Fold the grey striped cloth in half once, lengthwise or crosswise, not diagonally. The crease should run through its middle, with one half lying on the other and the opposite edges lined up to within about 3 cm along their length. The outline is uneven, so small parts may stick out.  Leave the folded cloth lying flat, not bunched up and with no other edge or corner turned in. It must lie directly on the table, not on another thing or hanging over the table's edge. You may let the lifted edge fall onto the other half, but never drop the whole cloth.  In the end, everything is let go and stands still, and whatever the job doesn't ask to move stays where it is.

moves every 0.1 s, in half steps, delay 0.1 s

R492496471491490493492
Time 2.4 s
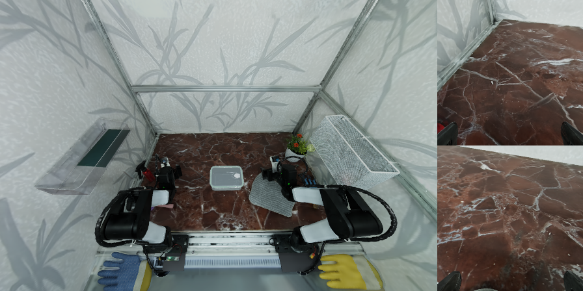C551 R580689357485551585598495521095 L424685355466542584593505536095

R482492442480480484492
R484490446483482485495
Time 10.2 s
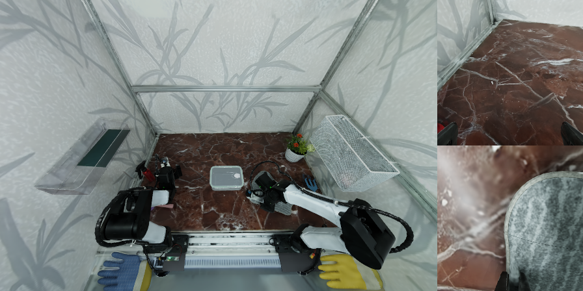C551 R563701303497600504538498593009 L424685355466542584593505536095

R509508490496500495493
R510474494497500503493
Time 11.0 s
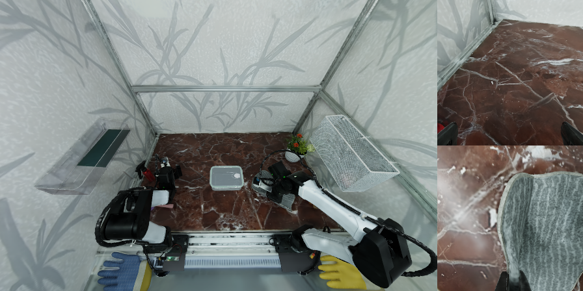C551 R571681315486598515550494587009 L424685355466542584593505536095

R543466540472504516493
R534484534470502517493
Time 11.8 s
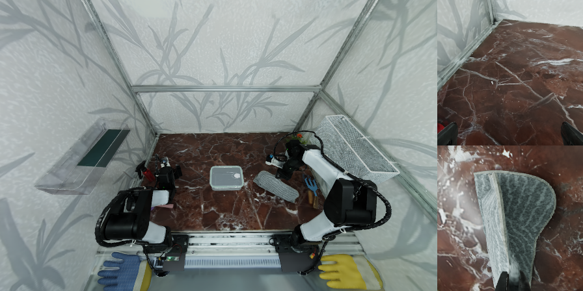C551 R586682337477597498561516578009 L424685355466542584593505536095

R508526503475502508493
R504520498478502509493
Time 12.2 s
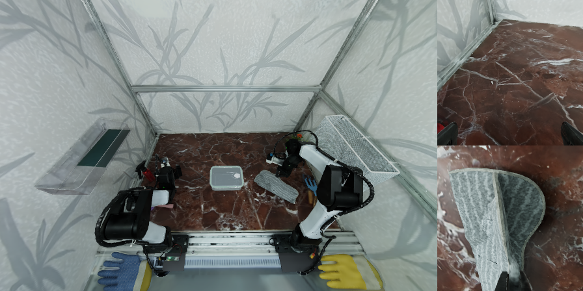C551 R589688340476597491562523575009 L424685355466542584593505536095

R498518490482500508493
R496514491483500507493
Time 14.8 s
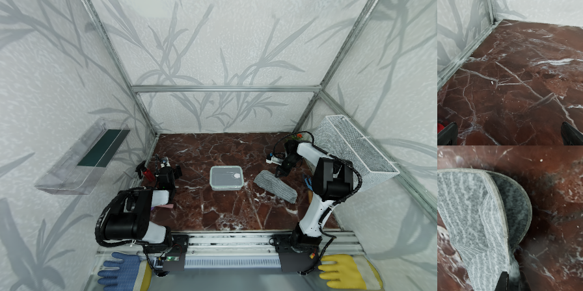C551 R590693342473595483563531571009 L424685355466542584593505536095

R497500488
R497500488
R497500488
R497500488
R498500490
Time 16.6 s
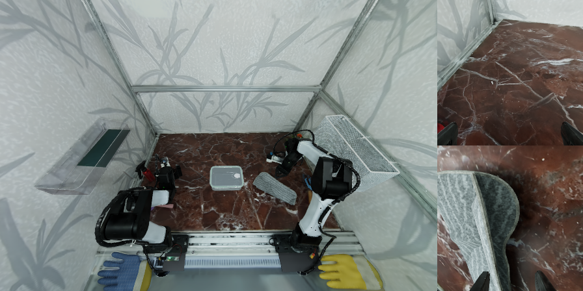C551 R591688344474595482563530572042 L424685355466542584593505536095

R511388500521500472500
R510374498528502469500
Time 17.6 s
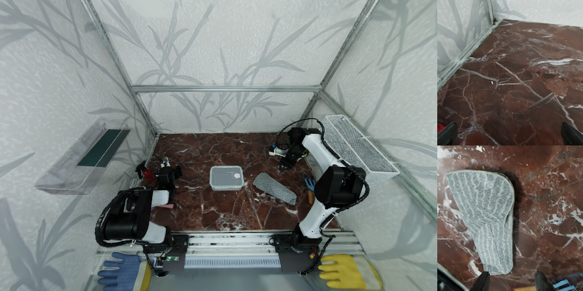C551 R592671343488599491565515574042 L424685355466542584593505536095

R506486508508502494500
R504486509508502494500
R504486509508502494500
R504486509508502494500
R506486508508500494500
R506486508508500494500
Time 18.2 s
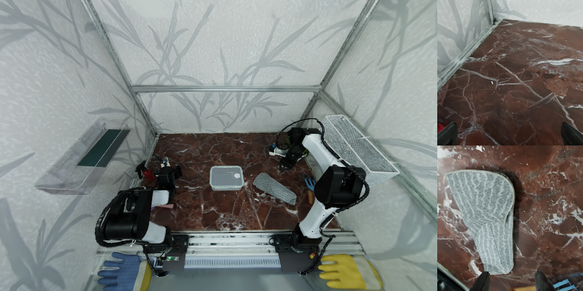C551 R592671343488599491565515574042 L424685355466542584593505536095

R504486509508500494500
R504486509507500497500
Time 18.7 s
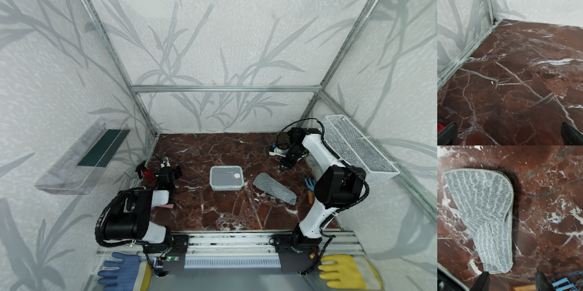C551 R592671343489599491566514574042 L424685355466542584593505536095

R501488508507500497500
R501488508507500497500
R501488508507500497500
R501488508507500497500
R501488508507500497500
R501488508507500497500
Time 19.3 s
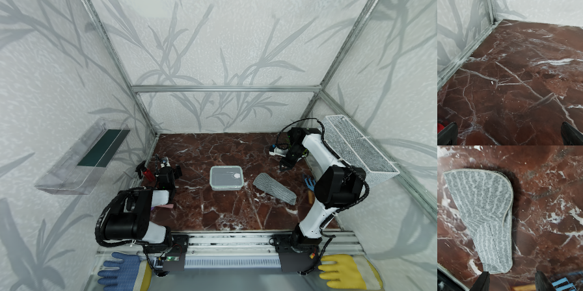C551 R592671343489599491565514574042 L424685355466542584593505536095

R501488508507500497500
R503490507506502500500
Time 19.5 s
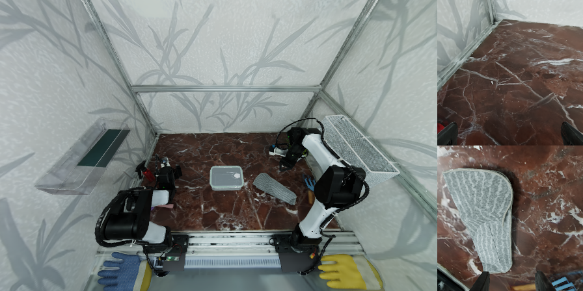C551 R592671344490599491565513574042 L424685355466542584593505536095

R503490507506502500500
R500490506506500500500
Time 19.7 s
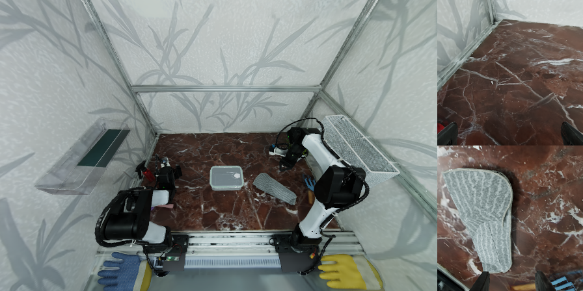C551 R592671344490599492566513574042 L424685355466542584593505536095

R500490506506500500500
R502490506506500500500
R502490506506500500500
R502490506506500500500
R500490506506500500500
R502490506
R502492506
R502494506
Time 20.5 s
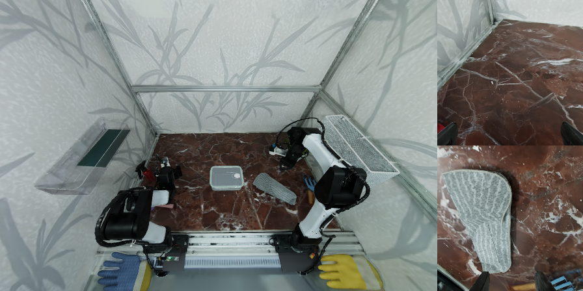C551 R592670344490599493566512574042 L424685355466542584593505536095

R502496506
R502496504
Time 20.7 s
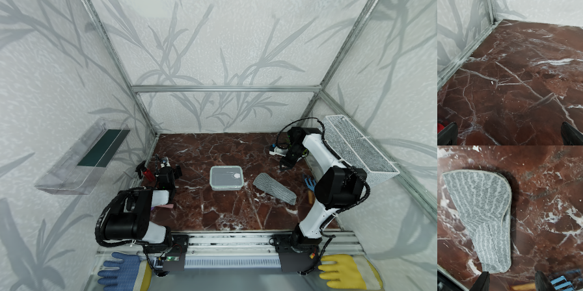C551 R592670344490599493566512574042 L424685355466542584593505536095

done
